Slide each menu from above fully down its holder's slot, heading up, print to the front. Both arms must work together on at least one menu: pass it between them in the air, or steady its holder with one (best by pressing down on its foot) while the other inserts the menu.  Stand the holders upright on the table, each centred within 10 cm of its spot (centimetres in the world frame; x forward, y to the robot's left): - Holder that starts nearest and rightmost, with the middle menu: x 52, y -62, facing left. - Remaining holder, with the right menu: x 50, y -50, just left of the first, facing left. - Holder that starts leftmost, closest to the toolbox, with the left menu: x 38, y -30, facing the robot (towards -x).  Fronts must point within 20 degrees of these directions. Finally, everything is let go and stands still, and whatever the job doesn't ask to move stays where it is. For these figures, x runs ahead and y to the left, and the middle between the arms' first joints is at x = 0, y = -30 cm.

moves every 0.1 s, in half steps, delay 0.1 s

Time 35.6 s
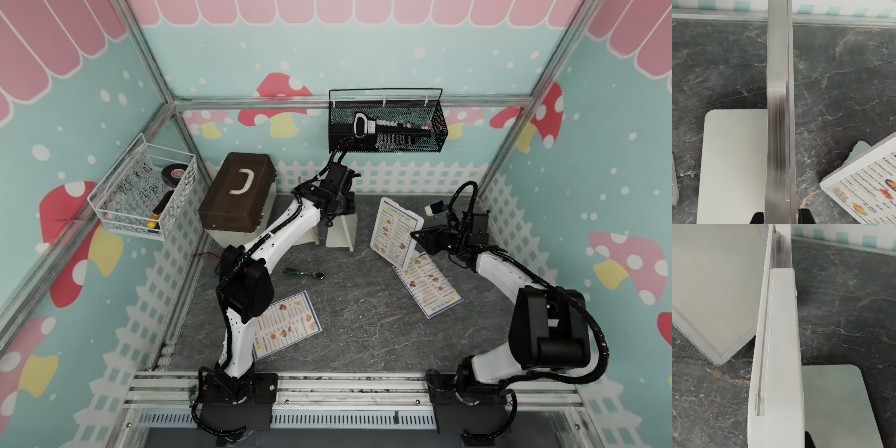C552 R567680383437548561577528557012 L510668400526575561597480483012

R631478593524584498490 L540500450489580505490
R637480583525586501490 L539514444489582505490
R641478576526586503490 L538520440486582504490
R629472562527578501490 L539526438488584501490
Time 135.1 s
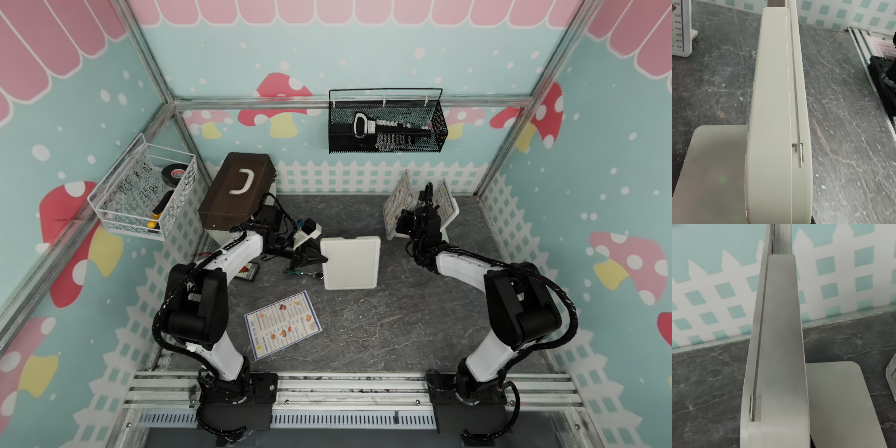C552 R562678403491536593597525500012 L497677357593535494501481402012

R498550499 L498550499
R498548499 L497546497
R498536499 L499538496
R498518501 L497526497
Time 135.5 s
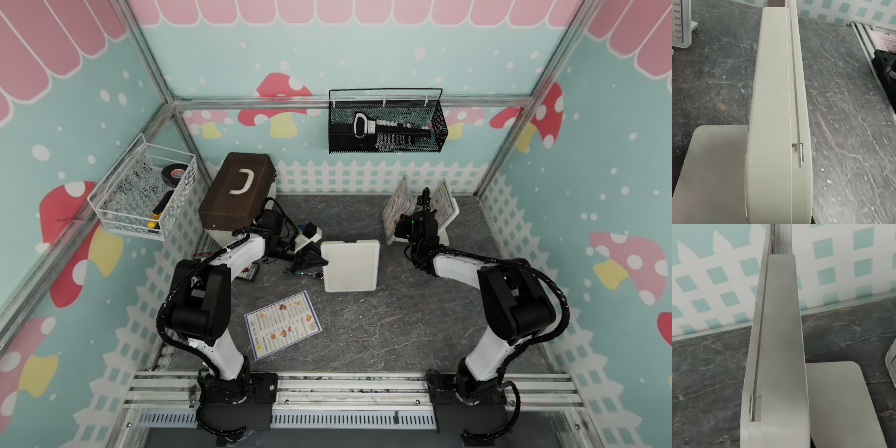C552 R562685403491538592597524499012 L497682357593536494501480402012

R498510501505498503490 L497522497
R498510501505498503514 L498518494501498502514
R498512499502498501512 L498518494499498502512
R499514498501498502510 L496518493497498503510
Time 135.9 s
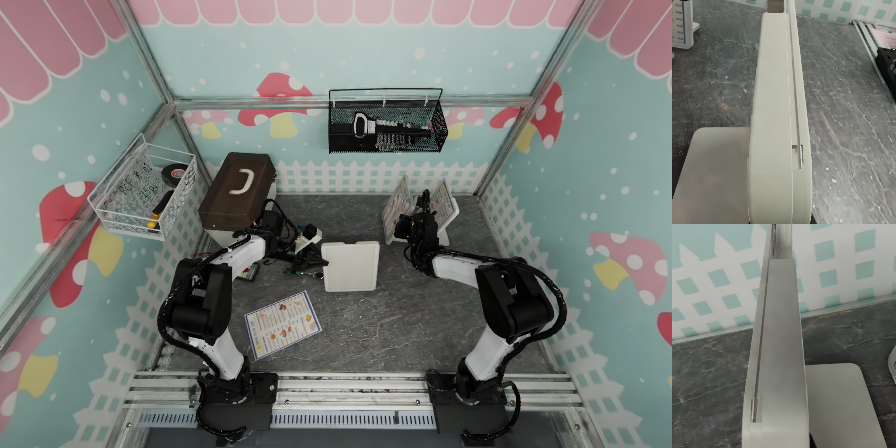C552 R561682404490532594597526501023 L497682357594533494500483401023

R500532492491498498500 L494524493496498507500
R501542489487498497500 L494526493494496510500
R503544489487500497500 L495522495496496509500
R503544489487500497519 L493520498496496509519
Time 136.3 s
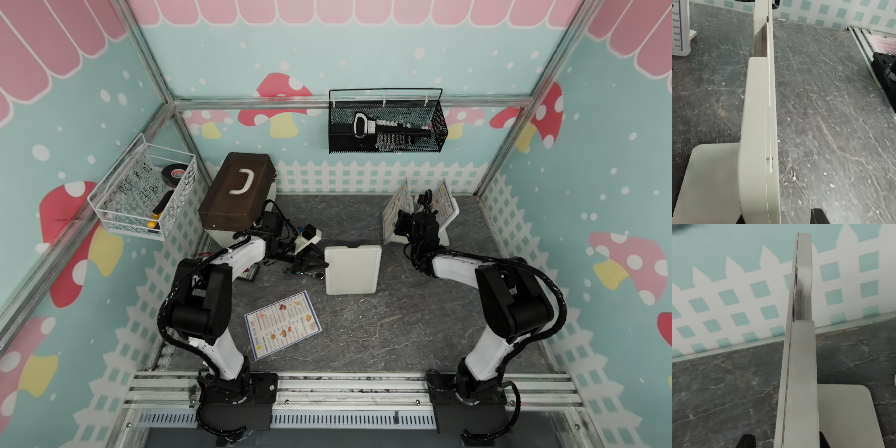C552 R561681404490530595597526502023 L497683357594533493499482402023

R502538491489500497519 L496514501498498507519
R501528496491500496510 L497506503500498506510
R501516498493500498500 L499504502
R501510498
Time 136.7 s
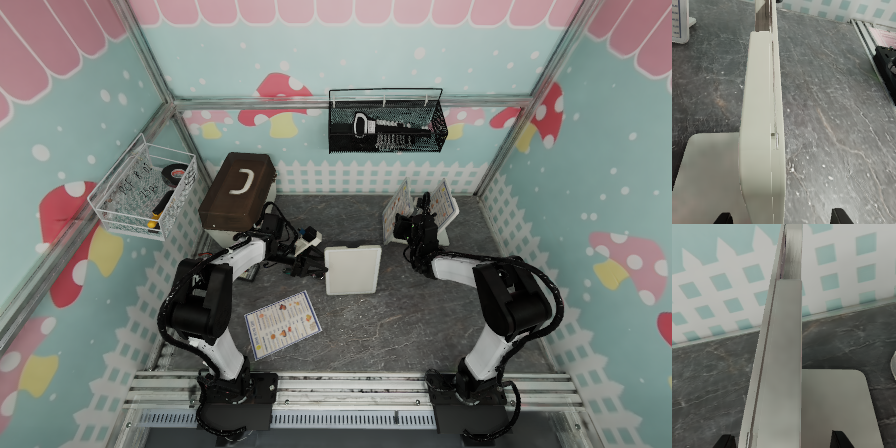C552 R561685403491534594597525501042 L496685356593535494501480402042

R499504498
R502496485500500500505 L486490502502500499505
R502488470500500500505 L472484503501500498505
R503474443502498499506 L446474506502500499507
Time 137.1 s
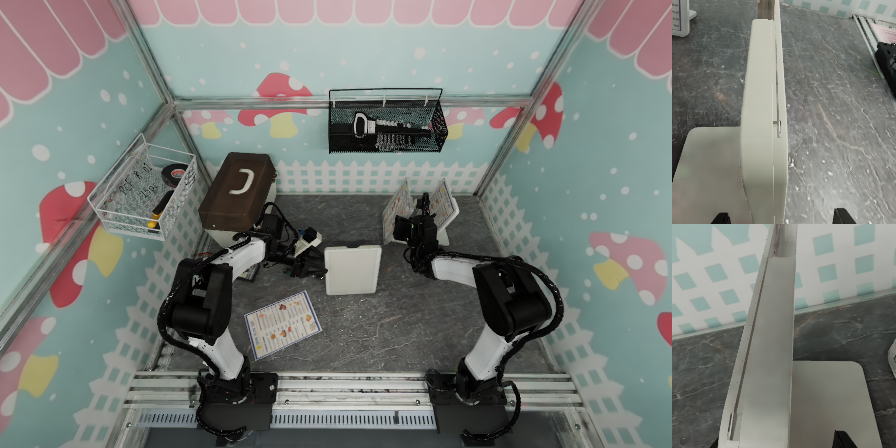C552 R562689401491538592597524500046 L495685356593537494502479402046

R502446425506496500500 L427468505502500499505
R492424417510482499500 L423478492489496507500
R484424417510470497500 L429494474477490515500
R469434417508450492492 L440512456462480527494
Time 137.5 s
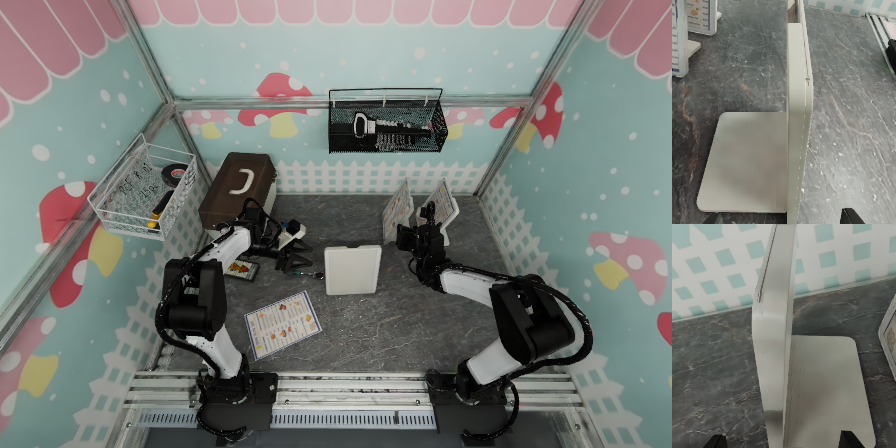C552 R562683390487537592597524504050 L483681359592539499507481402050

R456446413507434486492 L445520451456472537494
R448454406510422483491 L447522448453462542493
R446456399514418482495 L447532448450454545500
R441462390516414481500 L445542451446448544495
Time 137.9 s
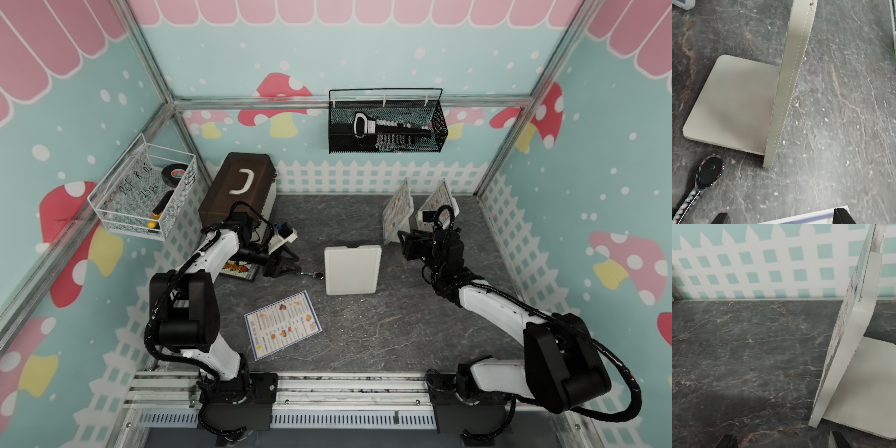C552 R556673376458534584591519538038 L474683352582557504528465411042

R438462384518412483500 L442548454446444544500
R440464377521412486500 L440550454447440543495
R442468371524412487500 L440552454449438543500
R452476383521422492500 L439554450453434542495
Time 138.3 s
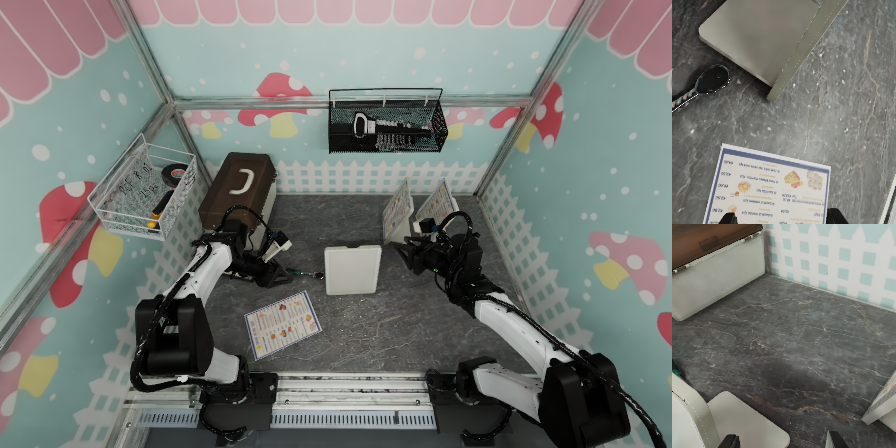C552 R548667360430530564569509572038 L466689345566575508558456432036

R460480399517434495500 L439554450455432541500
R475490432512456497500 L436554449457430541500
R487494458508474498500 L434554449460430542500
R496492476506486498500 L435556445462430542500
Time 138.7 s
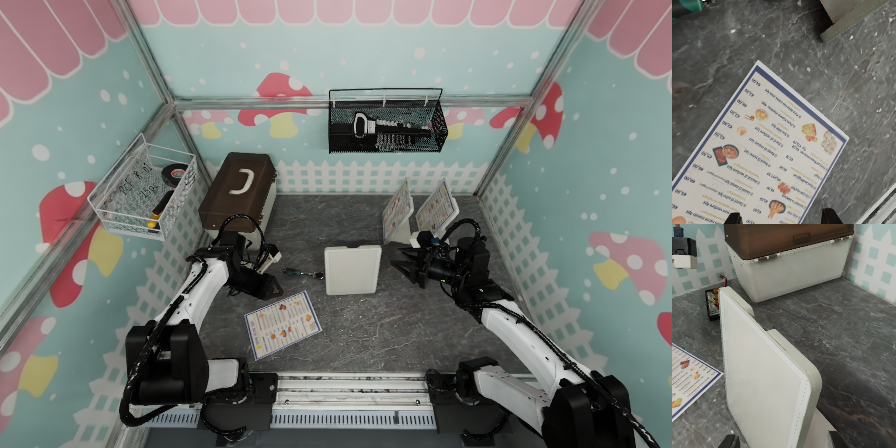C552 R543665350417529547550504586038 L458695337549587509581458460033

R498490486506492500500 L434556441463428541500
R501488489506494500500 L433554437468428542500
R502488491506496500500 L433552435470426543500
R502490493506498500500 L432552431471428545500
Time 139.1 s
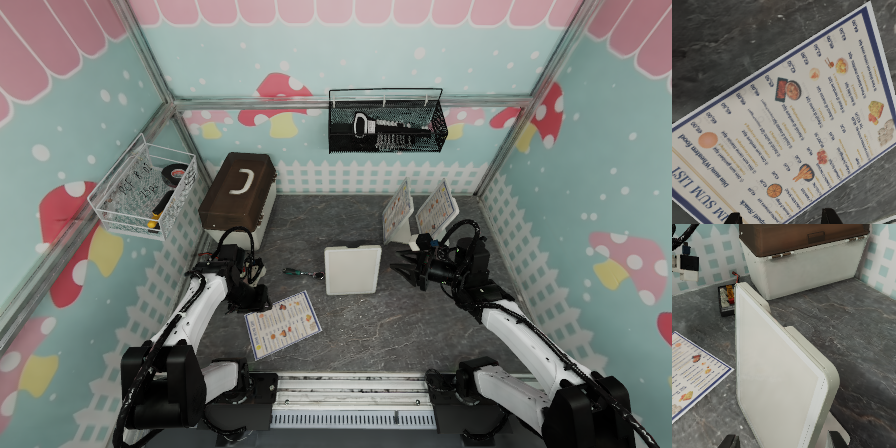C552 R543665348415529544547503588038 L449703328528596507596472496033

R501492496 L431552430473428545500
L438544438478438541500
L448534448483448536500
L464518468488466526500
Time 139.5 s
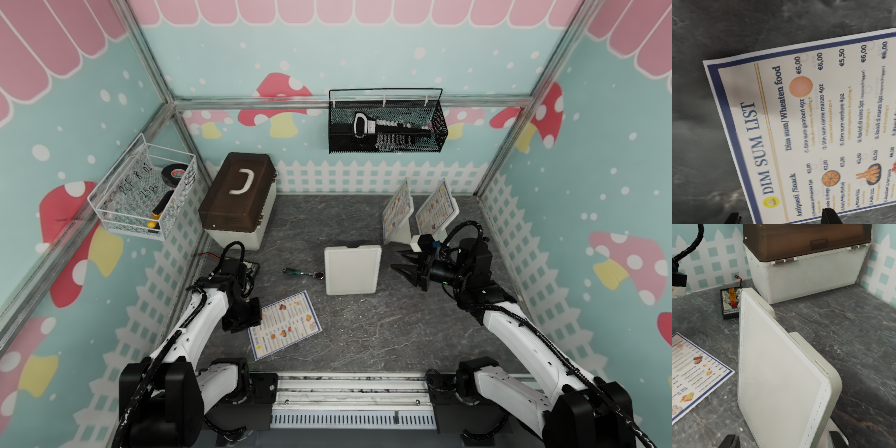C552 R543664347414527544546501589038 L440710317506600500594494532033

L476510482494478516500
L487506489496488509500
L491506488496494507500
L493506489496496507500
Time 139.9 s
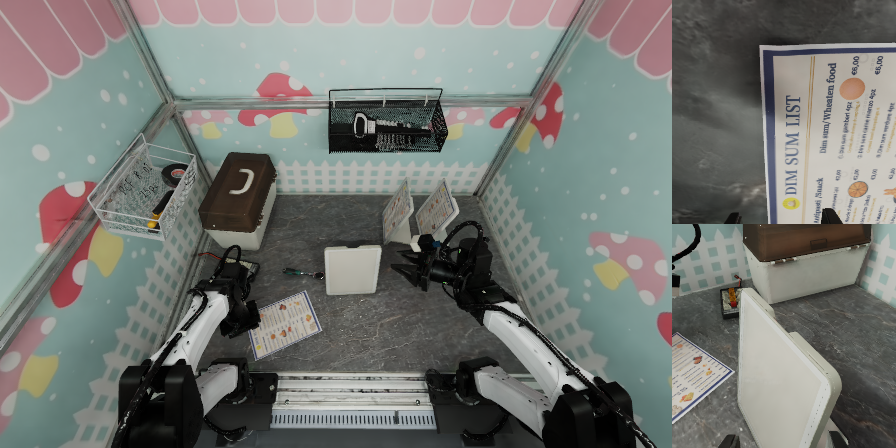C552 R543664347414527544546501589038 L438711316502600499592499540033

L493506489495498505500
L495504491
L496502493
L499502496
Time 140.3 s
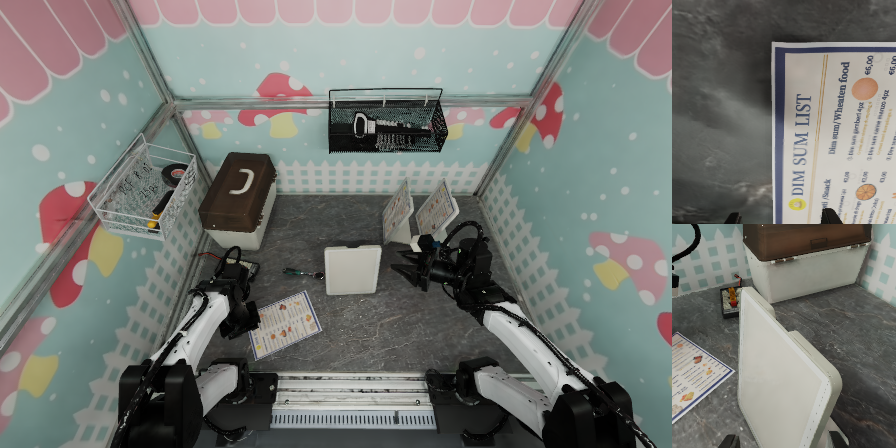C552 R543664347414527544546501589038 L438712315499600498591501541033

hold
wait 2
L500506500
L498512501
L499518502
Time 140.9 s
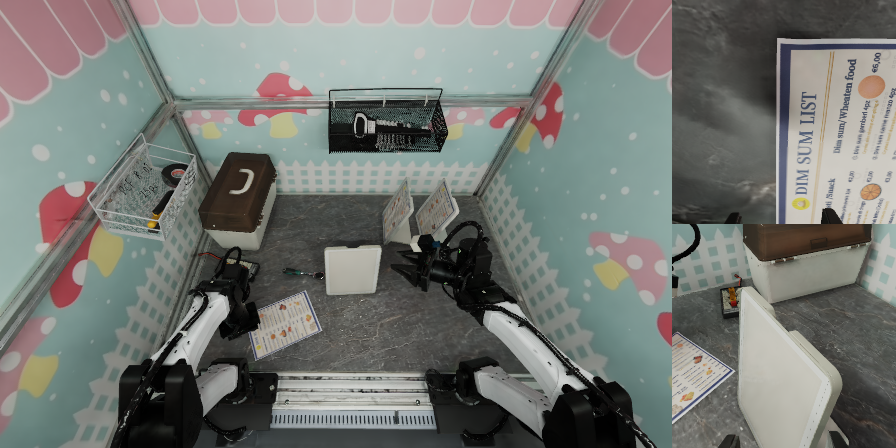C552 R543664347414527544546501589038 L437712314499600496591502541033

L498514507
L497514511
L497514513
L497518511
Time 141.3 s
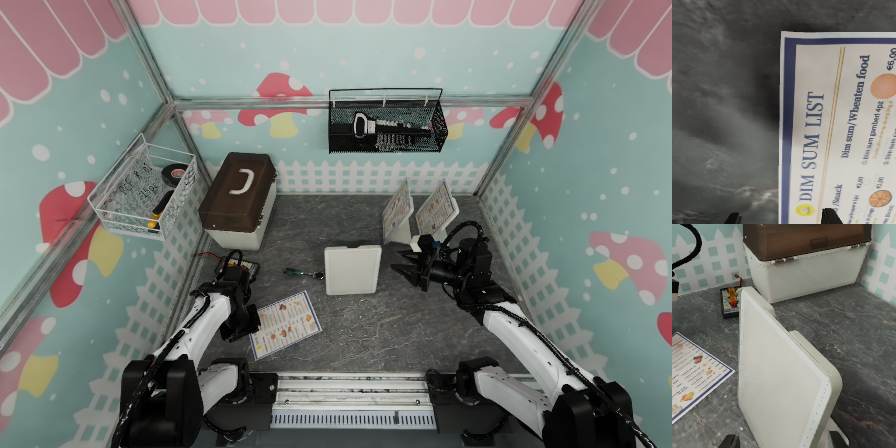C552 R543664347414527544546501589038 L437714314499600495591503541033

L497512511
L495512514506504500500
L495514514506504500500
L495518512
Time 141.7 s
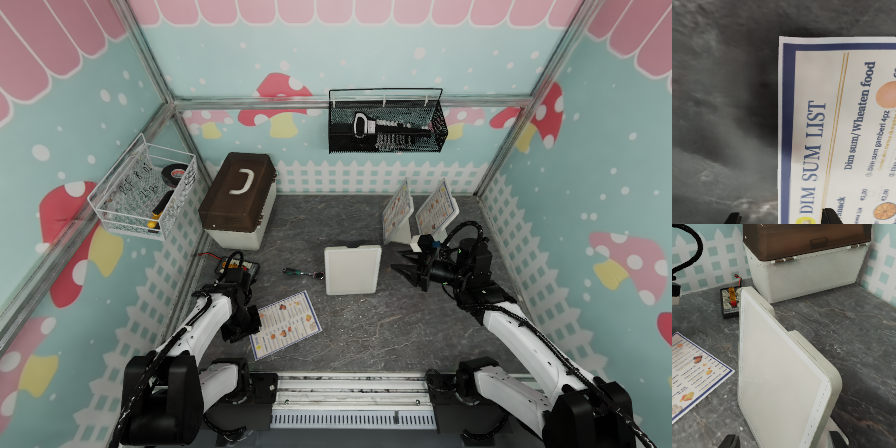C552 R543664347414528544546501589038 L437717314499600496591503540033

L495514512
L495514514
L495514514
L495512512
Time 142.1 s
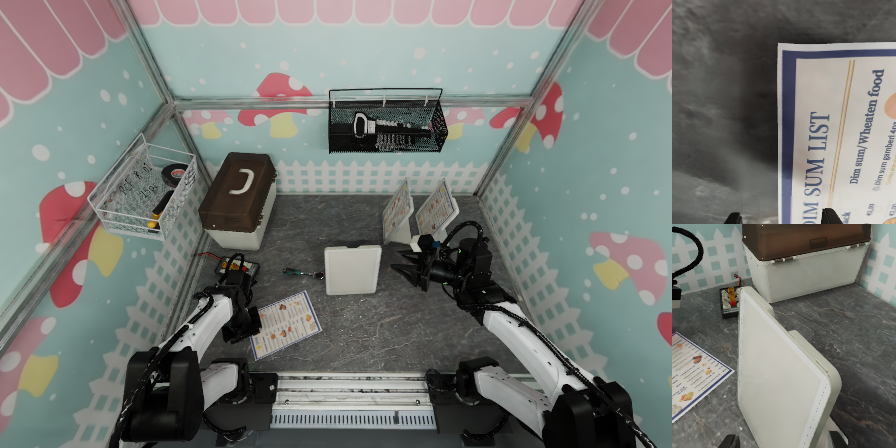C552 R543664348414528544546501589038 L437719314499600496592503540033

L497512511
L497514511
L496512509
L496514509
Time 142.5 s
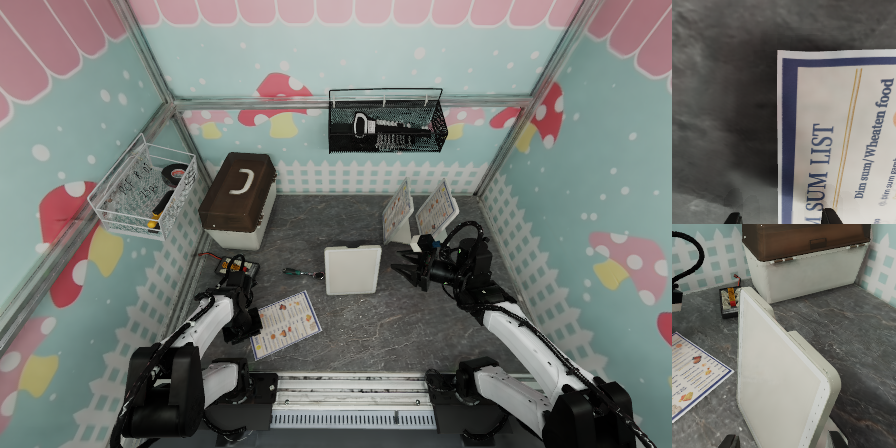C552 R543664348414527544546501589038 L437721314499600496592503540033

L497514511
L497514511
L497514511
L500500500500500500500
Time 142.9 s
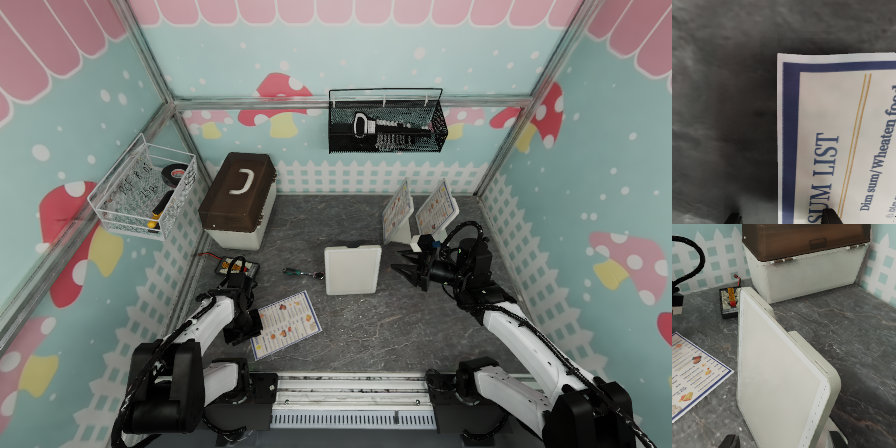C552 R543664348414527544546501589038 L437723314499600496592503540033

hold
hold
hold
L499500502502500499467
L499500502502500499467
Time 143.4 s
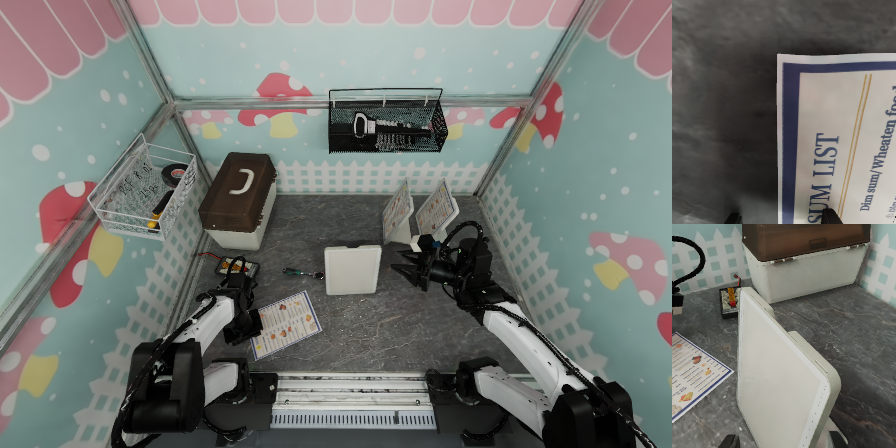C552 R543664348414527544546501589038 L438723314500600497592501540013

L496502499499500502488
L501502502500500500493
L501502502500500500493
L501502502500500500493
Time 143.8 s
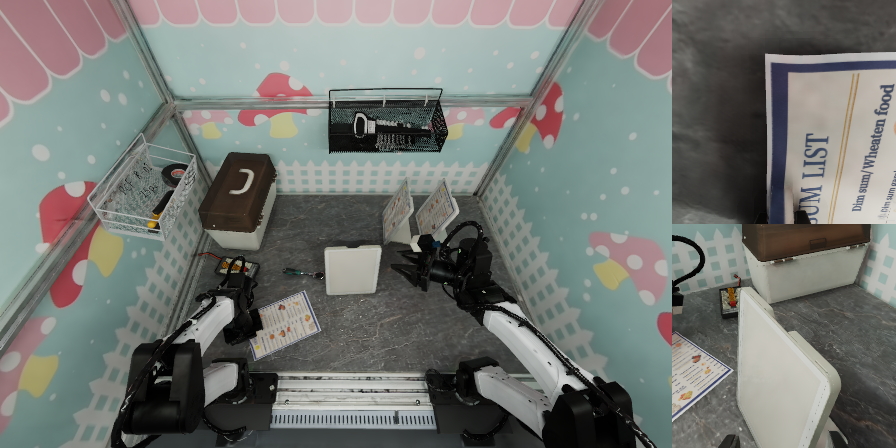C552 R543664348414527544546501589038 L437723314499600496592503540008

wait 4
L501496502500502500493
L503492503
L510480506500510500493
L515466510501516502493
L528442517501528504493
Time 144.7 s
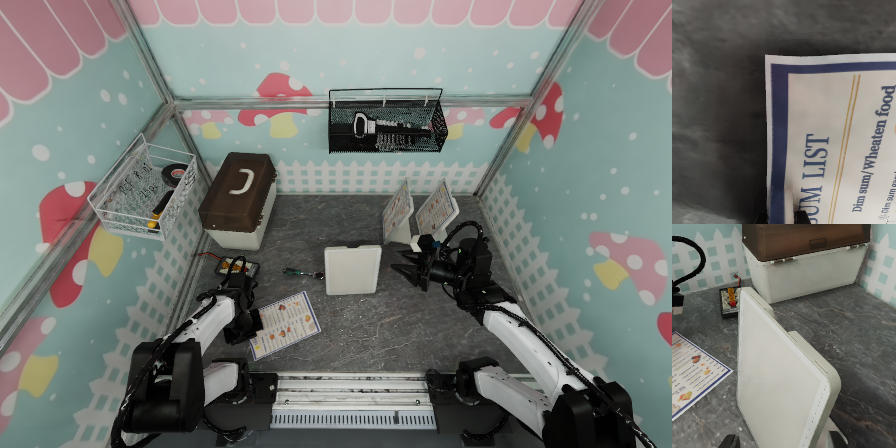C552 R543664348414527544546501589038 L438722314498600495593503537008

L535422524502536506493
L545402527501548510493
L550392524498554515493
L553384521496562524493
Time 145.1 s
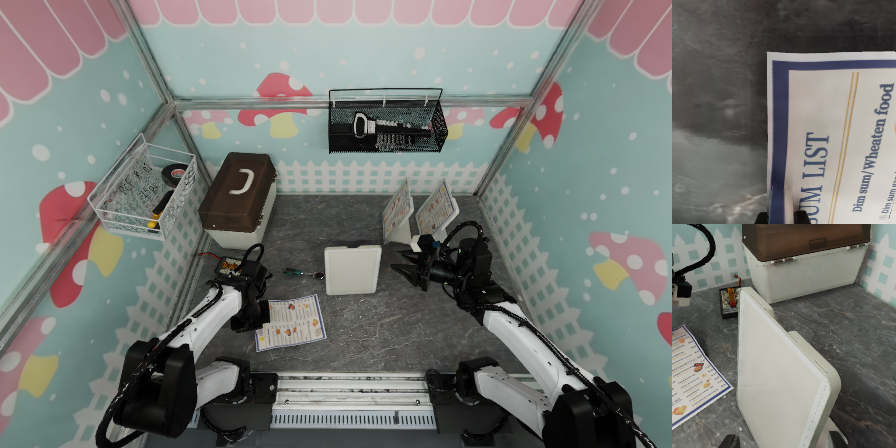C552 R543664348414527544546501589038 L445711320495600499598505518008

L552382517494566531493
L550380517498568538493
L546378518501568541493
L543380521506568546493
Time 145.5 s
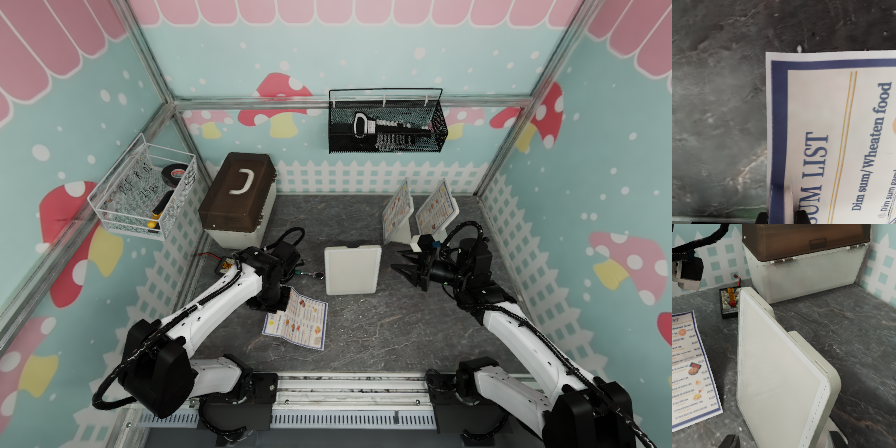C552 R543664348414527544546501589038 L458693327483598505597517482008

L540382526511568549493
L539382531517568549493
L540382535523568548493
L542380538531568545493
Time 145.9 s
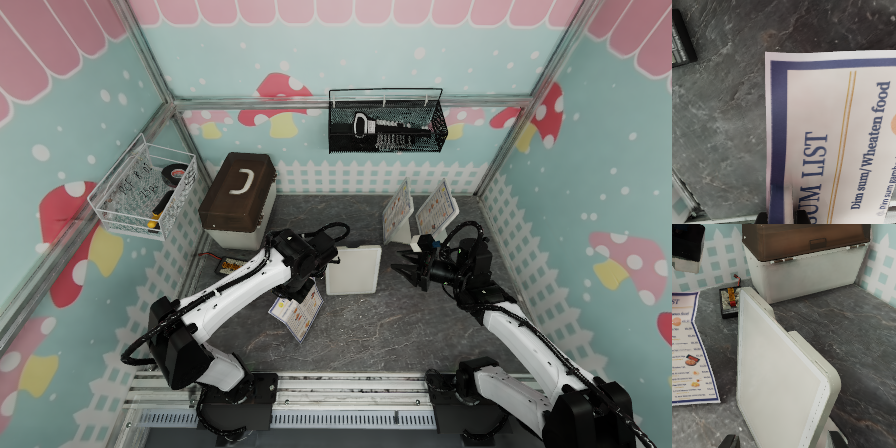C552 R543664348414527544546501589038 L470676333470593522579537451008

L543378542535568544493
L546376546539568543493
L549374549543566542493
L551374550546564541493
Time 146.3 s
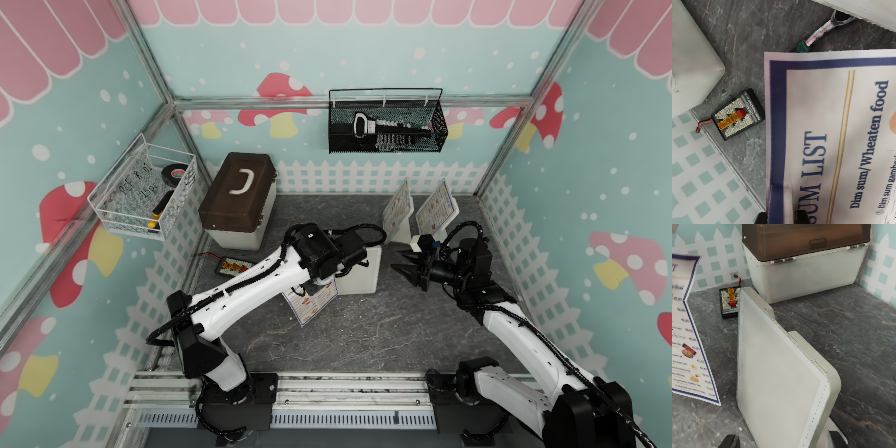C552 R543664348414527544546501589038 L481659339469581550551559437008

L553376550550562538493
L555376551553558533493
L562374554555554527493
L569368554557546520493
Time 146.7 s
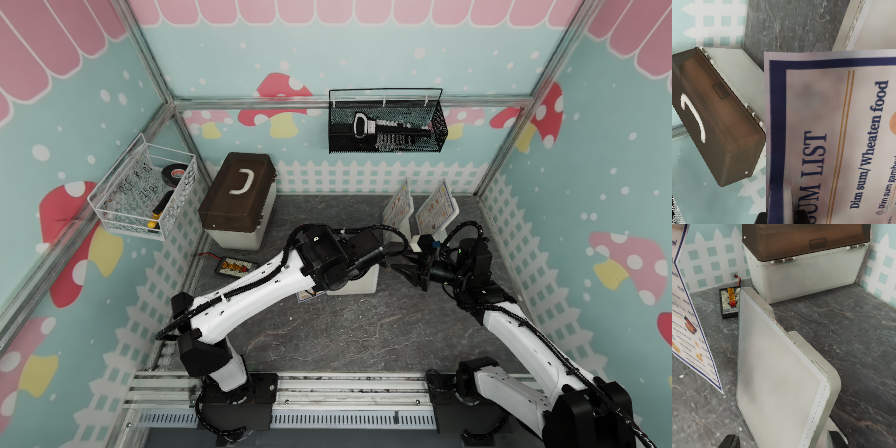C552 R543664348414527544546501589038 L492643347477561576514579441008

L572358551557542511493
R506502507500496500500 L571356549557532503493
R514506515500494500500 L571356547556526499493
R518506520500490500500 L567368542550518495493
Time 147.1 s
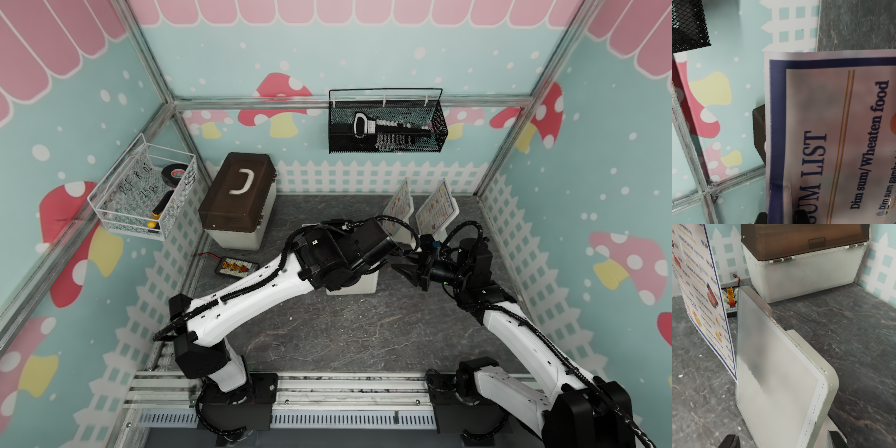C552 R545666349415528544547502588038 L504629355490541591496591459008

R515498517502486501500 L561380535544514492493
R504484507505486503500 L553404529535508493493
R498478499505488503500 L548422524529506492493
R492480494505490503500 L538440517521504492493
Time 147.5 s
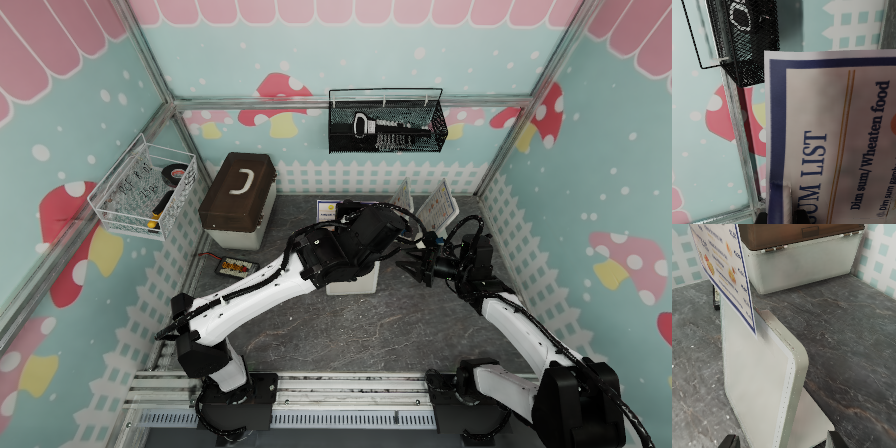C552 R548668352414529542545502589038 L511620359495527596493596473008

R495482495502492501500 L526448512516504489493
R495482497502494501500 L514454507513502488493
R495484497501494502500 L509460502511502487493
R498488499 L506464500509500487493
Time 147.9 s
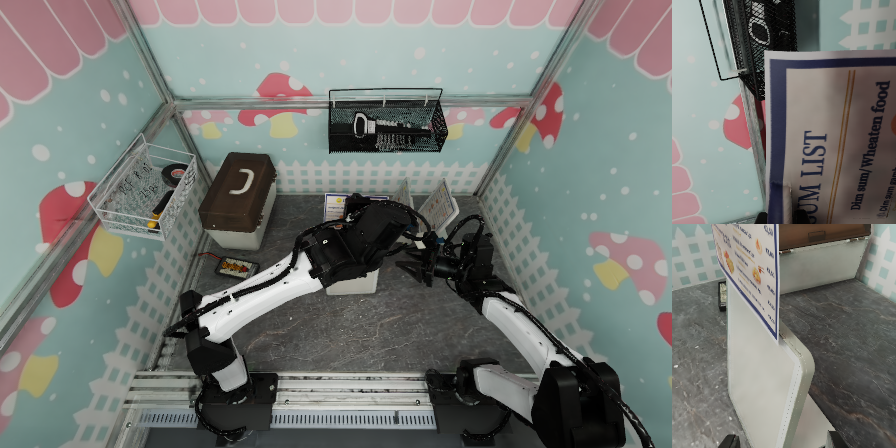C552 R547667351413528541543501590038 L515617361497523597491597477008

R498496499 L504470501507500488493
L502470499507500488493
L504470499507500488493
L504472499508500490493
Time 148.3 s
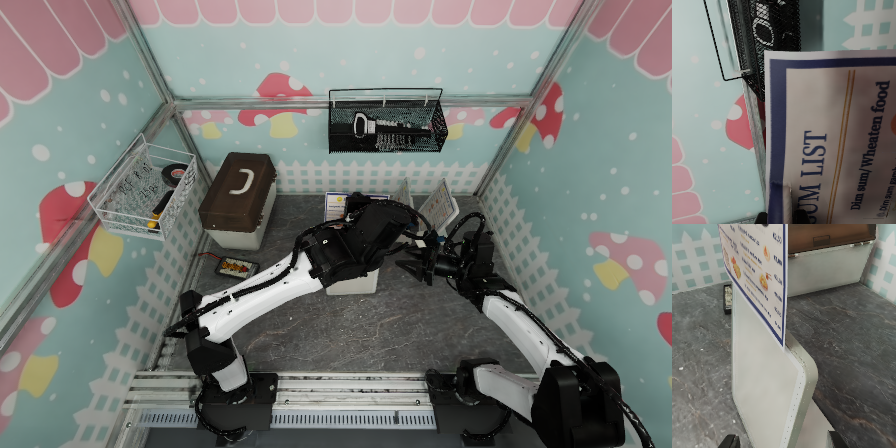C552 R547666351412528539541502591038 L515617361497522598492597478008

L502472499506500490493
L502474499506500490493
L501478498504500493493
L502488499
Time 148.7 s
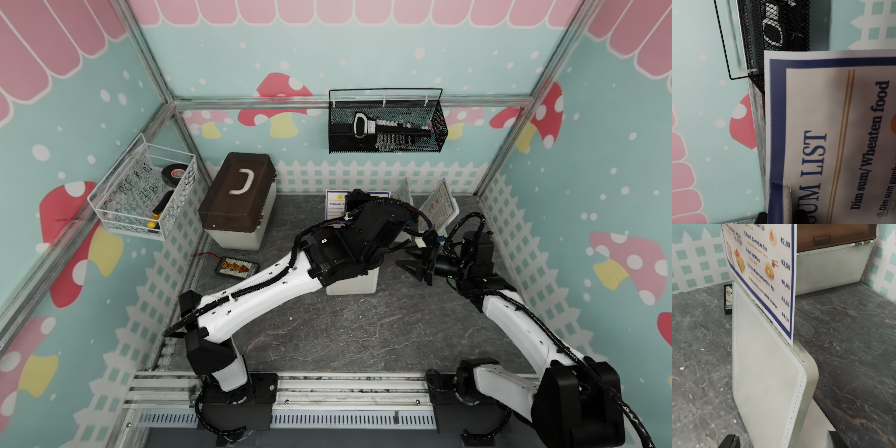C552 R547666351412528539541502591038 L515614362498520598496598480008

L502496499
hold
hold
hold
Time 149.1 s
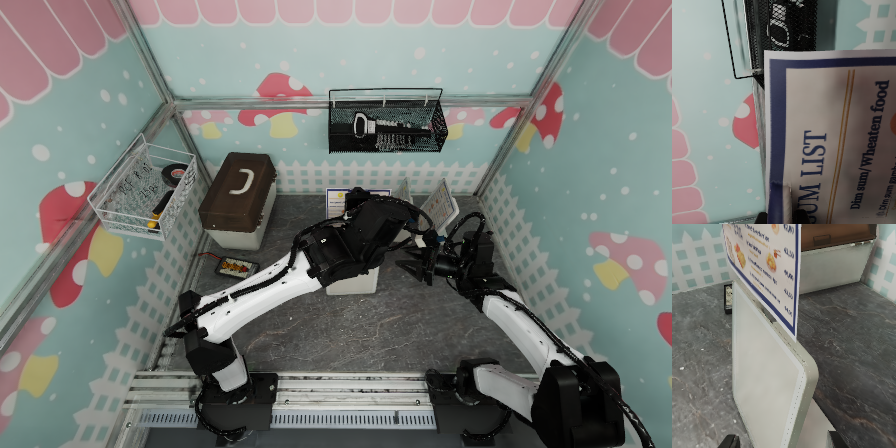C552 R547666351412528539541502591038 L515613362498519598497598481008

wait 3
L502504499
L502506501
L503510503
L502514506
L504518507499502502493
L505524509
L503524510
L503522510
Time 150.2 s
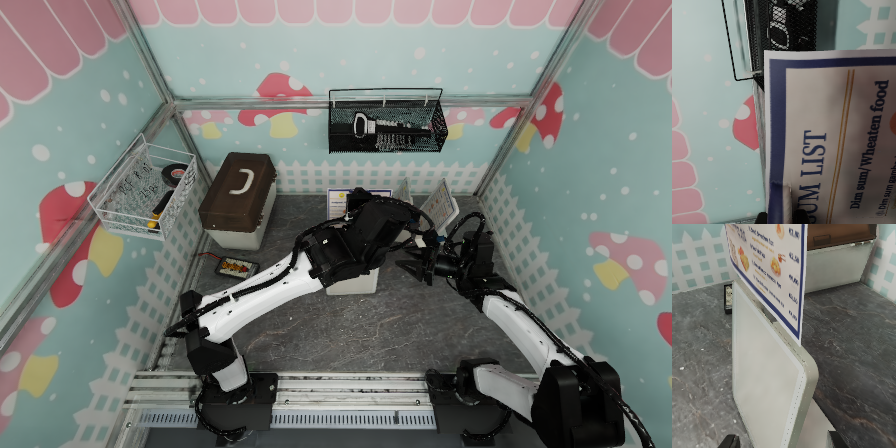C552 R547666351412528539541502591038 L516614362498519598497598481008

L504518507
L504514505
L502514506
L502514506
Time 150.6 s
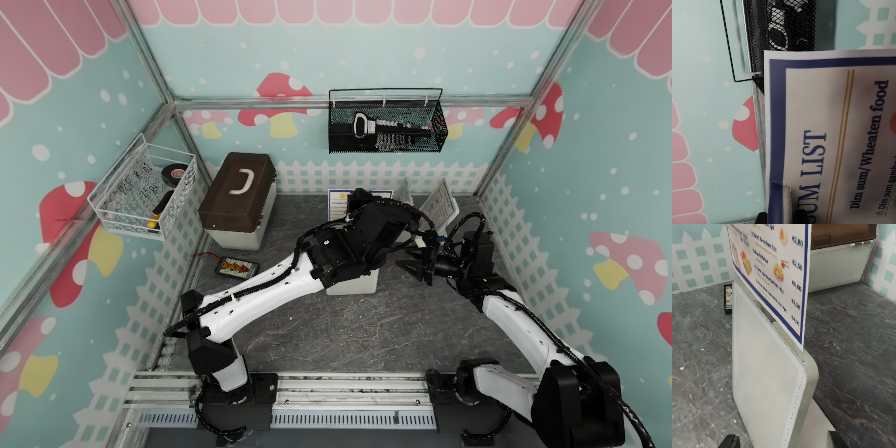C552 R547666351412528539541502591038 L516614362498518598496598482008

L502516506
L501512504
L499508502
L497500503
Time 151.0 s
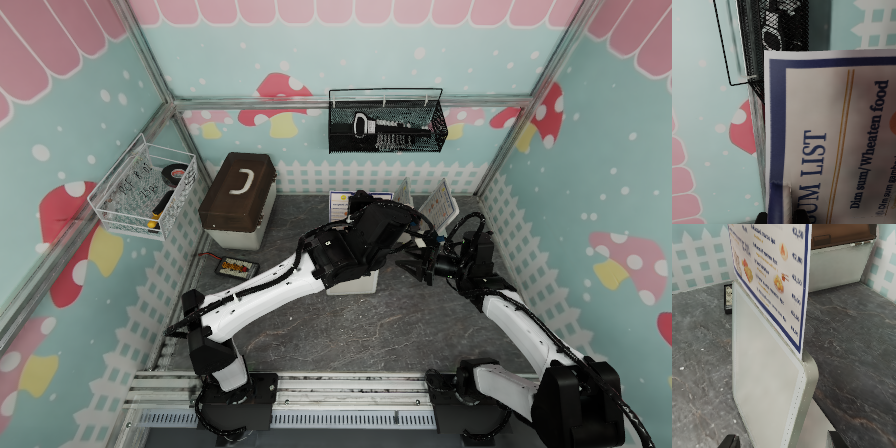C552 R547666351412528539541502591038 L517616362499519598495598480008

L496500501
L496498501
hold
L498496499
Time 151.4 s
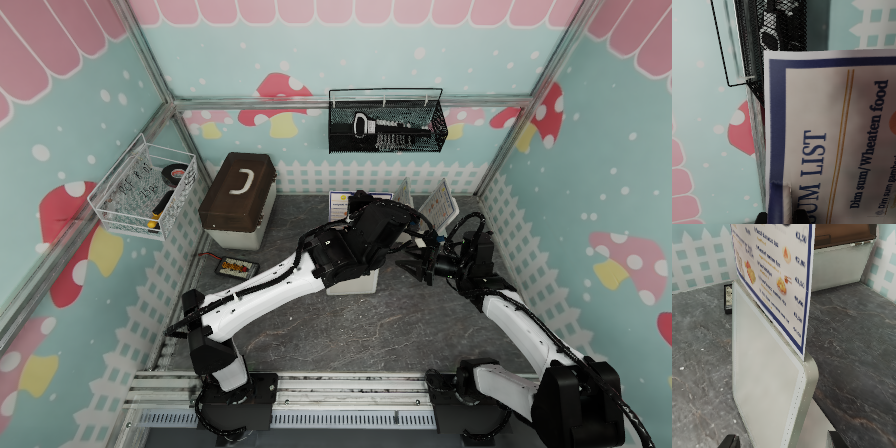C552 R547666351412528539541502591038 L517616363499520598495598480008

L498496499
L498496499
L498496499
L498496499
L498496499
L498496499
L498496499
L498496499
L498496499
L498496499
L498496499
L498496499
L498496499
L498502501
L500510500
L501516502
L501520502
L502520501
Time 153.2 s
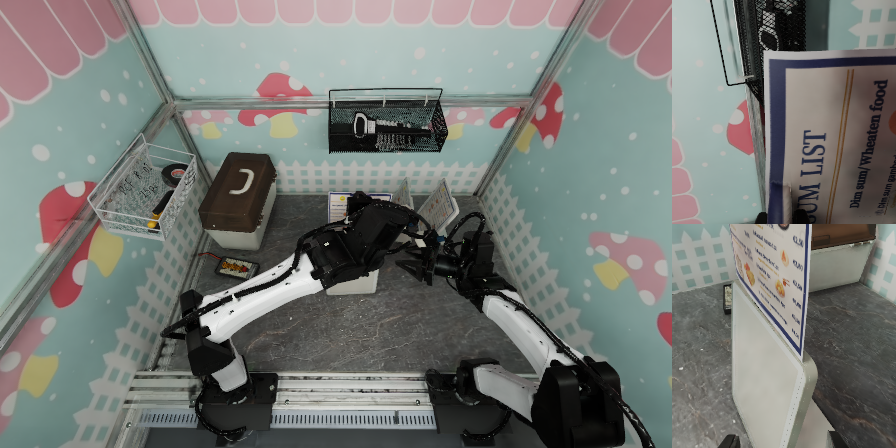C552 R547666351412527539541502591038 L517618363499520598495598480008

L501520502
L498518501
L496516501501500496493
L494514502502500493493
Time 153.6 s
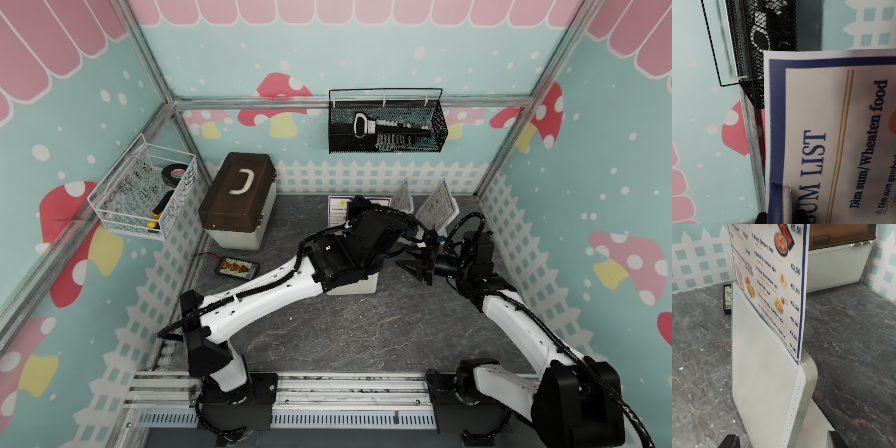C552 R547666351412527539541502591038 L516621362499520598495598480008

L492514502502500491493
L492514502500500492493
L495514504500500494493
L499512502
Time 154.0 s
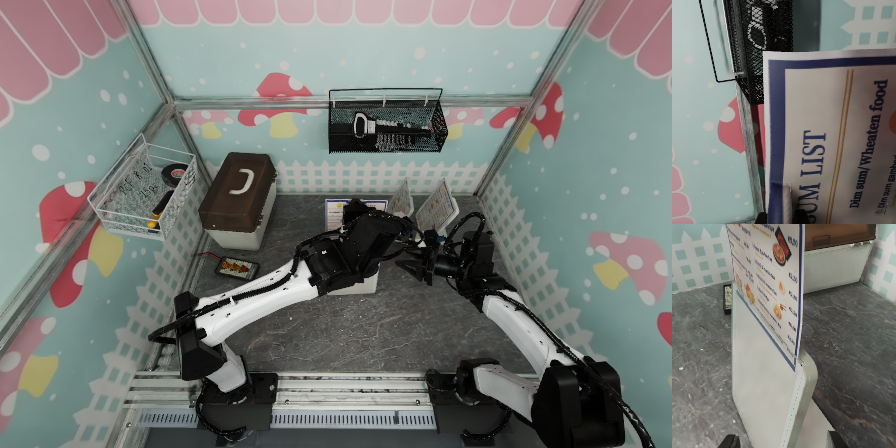C552 R547666351412527539541502591038 L514623362499519598497598481008

L501512504
L503508503
L503506503
L503506503
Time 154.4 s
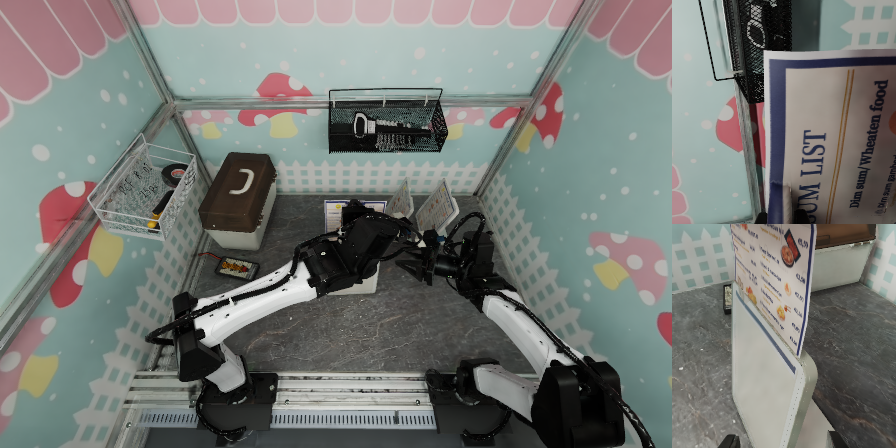C552 R547666351412527539541502591038 L514623362499519598498598481008

L503506503
L502506501
L502504501
hold
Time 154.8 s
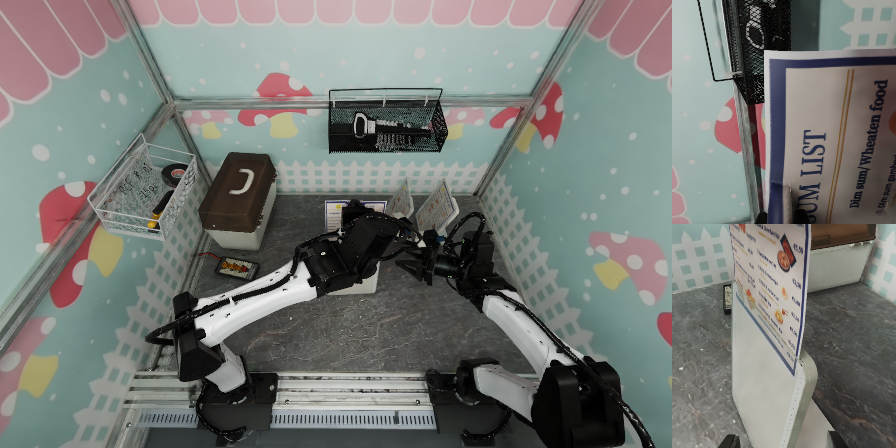C552 R547666351412527539541502591038 L514624363500519598498598481008

hold
hold
hold
hold
R495518518496496495483
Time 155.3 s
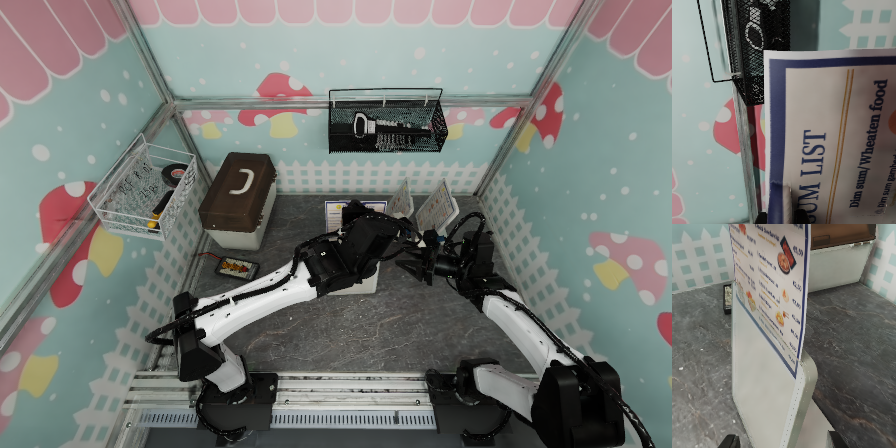C552 R547666351412527539541502591038 L514624363500519598499598481008

R487536537495492489483
R480568570489484482478
R475592590484478479486
R467608592484472478486
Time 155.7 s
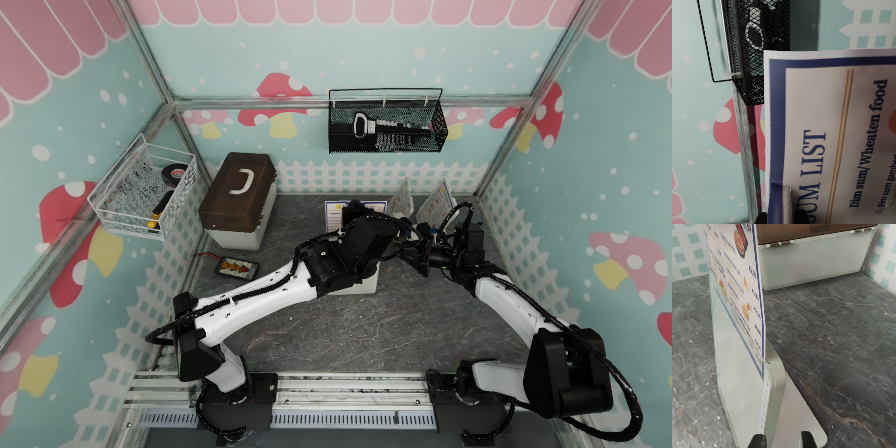C552 R545671361412533535538503592010 L514624363500519598499598481008

R461616579485466477494
R443620534491460474500
R428624501494454471500
R424626463496456470500
